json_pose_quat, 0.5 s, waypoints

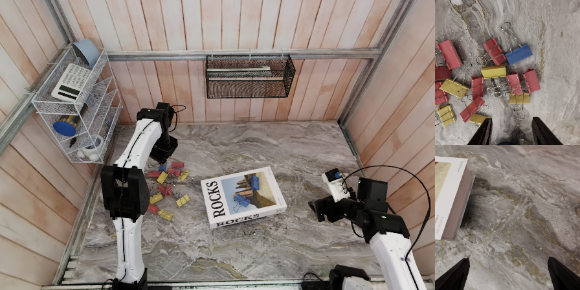R 248 -296 149, 65 23 -72, 33 -94 -1, 88. L 445 250 132, 12 6 -99, 86 -51 8, 42. Camera -118 60 886, 64 -1 -77, -3 -100 -1
{"right": {"position": [0.248, -0.296, 0.149], "rotation": [0.065, -0.915, -0.155, -0.367], "gripper": 0.088}, "left": {"position": [0.445, 0.250, 0.132], "rotation": [0.005, 0.866, 0.495, 0.068], "gripper": 0.042}}

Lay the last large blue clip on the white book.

{"right": {"rotation": [0.065, -0.914, -0.155, -0.368]}, "left": {"position": [0.496, 0.303, 0.094], "rotation": [0.049, 0.752, 0.655, 0.043], "gripper": 0.043}}
